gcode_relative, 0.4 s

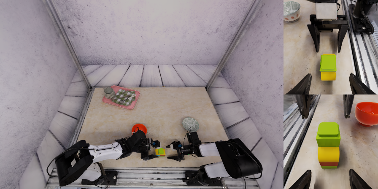R 141 -121 33, -1 90 -43, 100 1 0, 59. L 132 -28 92, 2 -82 -58, -100 -2 0, 61. Camera -95 51 895, 65 1 -76, 1 -100 0

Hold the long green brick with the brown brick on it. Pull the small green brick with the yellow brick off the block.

T1 G91 G1 X3.1 Y11.8 Z-3.5 A2.8 B-0.7 C-0.4 S60.3
T2 G91 G1 X5.4 Y-11.7 Z-4.9 A-0.8 B-0.9 C0.5 S60.4
